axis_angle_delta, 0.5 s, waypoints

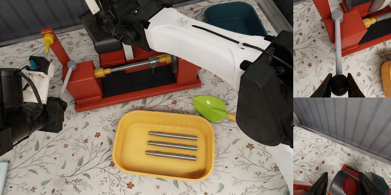R 560 48 204, 78 40 -48, 46 -89 0, 55. L 355 178 148, 60 -21 -77, -36 -93 -3, 28. Camera 61 -12 625, 48 -4 -88, -22 -97 -8

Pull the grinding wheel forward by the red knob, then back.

right position: -0.1 -1.3 -2.1; rotation: -0.51 0.83 -0.23 5.0; gripper: 5.4
left position: -0.1 0.4 -0.1; rotation: -0.44 0.17 0.88 3.3; gripper: 2.1
